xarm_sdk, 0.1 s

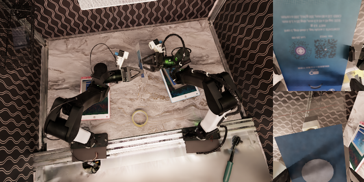R 335 -5 230, -1 100 6, 21 6 -98, 80. L 295 9 220, 11 -99 -1, -40 -5 91, 92. Camera -25 36 918, 31 -1 -95, -7 -100 -2
right.set_servo_cartesian([334.8, -5.2, 230.2, -86.3, -12.2, -0.4])
right.set_gripper_position(736)
left.set_servo_cartesian([295.1, 8.6, 219.9, 90.7, -23.9, 6.0])
left.set_gripper_position(844)

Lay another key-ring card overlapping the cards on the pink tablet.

right.set_servo_cartesian([334.4, -5.2, 230.4, -86.2, -12.1, -0.7])
right.set_gripper_position(708)
left.set_servo_cartesian([296.6, 7.1, 216.5, 91.2, -23.3, 6.0])
left.set_gripper_position(570)
